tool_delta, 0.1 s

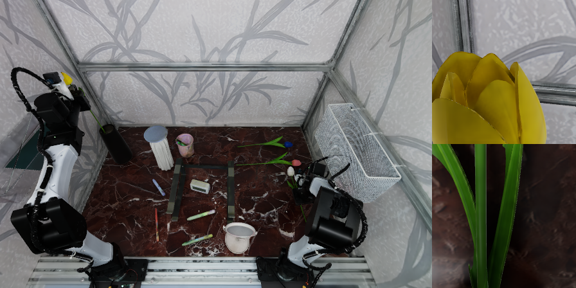R 384 864 390, 14 97 20, 99 -16 7, 48. L -504 428 610, -25 -8 97, 97 0 25, 1. Camera 885, 0 77 64, 100 0 0

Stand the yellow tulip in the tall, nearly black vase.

R492491515503498500501 L438500519520490499499
